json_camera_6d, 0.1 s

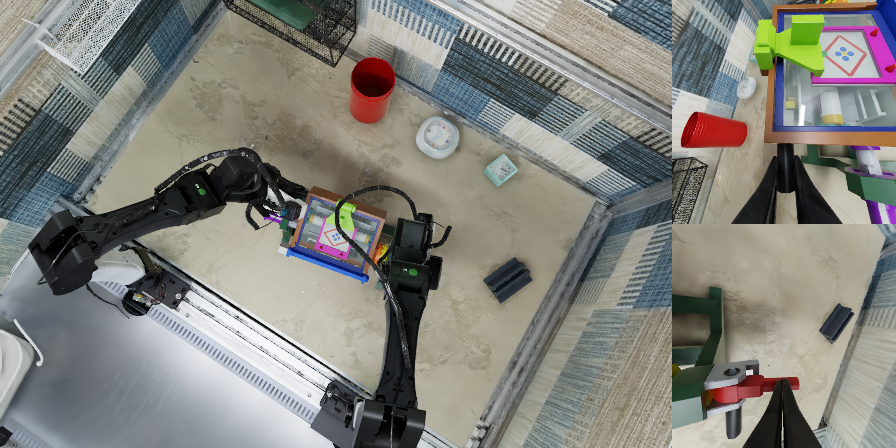R 196 95 1051, 42 3 91, 89 16 -42, 3. L -85 -72 1065, 78 0 62, -29 88 36, 16. Camera 1189, 0 -18 -98
{"right": {"position": [0.196, 0.095, 1.051], "rotation": [0.160, -0.986, -0.040, 0.893, 0.162, -0.421], "gripper": 0.003}, "left": {"position": [-0.085, -0.072, 1.065], "rotation": [0.548, 0.468, -0.693, -0.293, 0.884, 0.365], "gripper": 0.016}}

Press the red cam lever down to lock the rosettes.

{"right": {"position": [0.204, 0.103, 1.061], "rotation": [0.182, -0.983, -0.023, 0.895, 0.175, -0.411], "gripper": 0.002}, "left": {"position": [-0.085, -0.072, 1.065], "rotation": [0.547, 0.469, -0.693, -0.293, 0.883, 0.366], "gripper": 0.000}}
